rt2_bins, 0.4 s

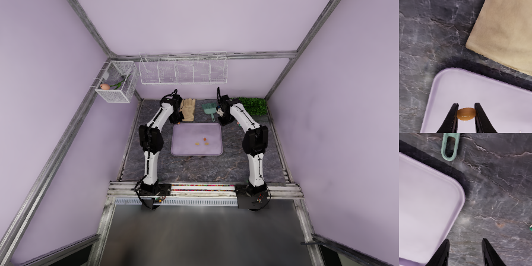R 442 -159 81, 3 3 -100, 45 -89 -1, 42. L 465 184 70, 4 -2 -100, 36 -93 3, 19. Camera 0 0 850, 44 3 -90, 1 -100 -3

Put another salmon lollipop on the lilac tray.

0 142 95 126 126 127 156 137 121 87 127 124 127 140 238
